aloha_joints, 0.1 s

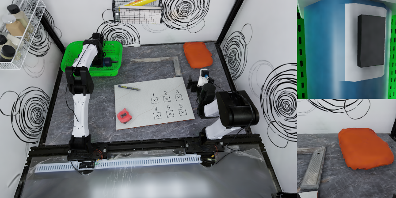R joints -1 88 9 69 3 1, 358 -320 120, 98 -7 -17, -6 -100 2, 93. L joints -6 151 140 -62 -18 -94, 577 298 41, 32 28 -91, 95 -3 32, 57. Camera -158 -16 858, 47 -1 -88, -6 -100 -2
[-0.107, 2.640, 2.444, -1.078, -0.314, -1.636, 0.61, -0.016, 1.533, 0.165, 1.198, 0.048, 0.014, 1.00]

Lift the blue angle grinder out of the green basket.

[-0.114, 2.571, 2.438, -1.025, -0.351, -1.622, 0.17, -0.016, 1.533, 0.165, 1.198, 0.048, 0.014, 1.00]
